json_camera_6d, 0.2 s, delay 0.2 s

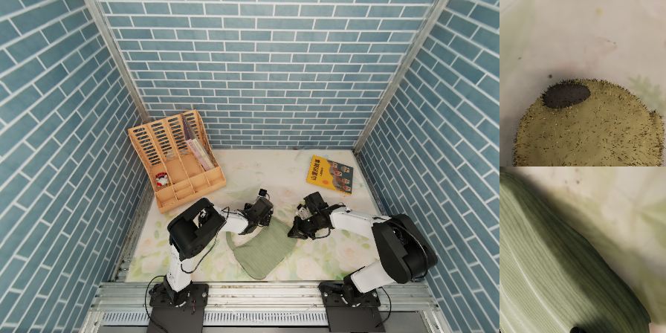R 173 287 864, -58 53 61, 80 50 33, 3. L 46 206 954, 22 -3 97, 94 27 -21, 76. Camera 882, 1 -64 -77
{"right": {"position": [0.173, 0.287, 0.864], "rotation": [0.133, -0.680, 0.721, 0.801, 0.503, 0.326], "gripper": 0.003}, "left": {"position": [0.046, 0.206, 0.954], "rotation": [0.258, -0.962, -0.087, 0.940, 0.271, -0.206], "gripper": 0.076}}

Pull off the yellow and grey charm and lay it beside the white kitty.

{"right": {"position": [0.191, 0.312, 0.866], "rotation": [0.145, -0.655, 0.742, 0.837, 0.481, 0.261], "gripper": 0.004}, "left": {"position": [0.047, 0.206, 0.954], "rotation": [0.258, -0.962, -0.088, 0.940, 0.271, -0.209], "gripper": 0.036}}
